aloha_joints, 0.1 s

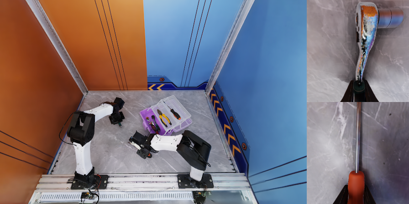R joints 61 101 56 -29 0 2, 173 5 15, 14 24 -96, 85 -52 0, 24. L joints -16 119 84 -47 -6 -44, 404 206 15, 16 7 -98, 47 -88 1, 16. Camera -131 -65 883, 65 0 -76, -1 -100 0
[-0.288, 2.084, 1.461, -0.812, -0.104, -0.764, 0.17, 1.065, 1.768, 0.986, -0.506, -0.003, 0.039, 0.25]

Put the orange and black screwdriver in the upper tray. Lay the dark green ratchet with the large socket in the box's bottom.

[-0.285, 2.098, 1.452, -0.804, -0.098, -0.762, 0.00, 1.066, 1.768, 0.986, -0.506, -0.003, 0.039, 0.00]
